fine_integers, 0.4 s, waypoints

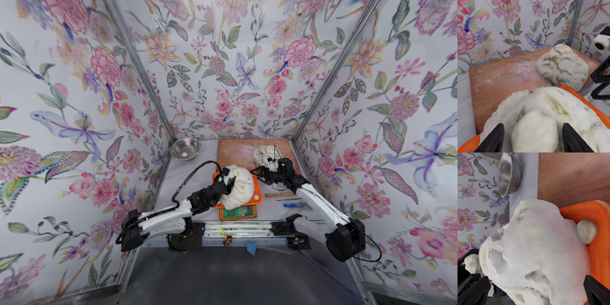R 254 -105 205, 36 79 -50, 3 -55 -84, 93. L 227 52 248, 84 -47 -27, -49 -87 -1, 55. Camera -127 59 893, 63 0 -78, 0 -100 0
25374,-10532,20519,-21135,1816,-4143,9302,22671,5193,24808,22099,-5916,16864,5509

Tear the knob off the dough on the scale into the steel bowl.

25374,-10532,20519,-21123,1797,-4151,9320,22956,4625,24400,21849,-6058,16803,5444
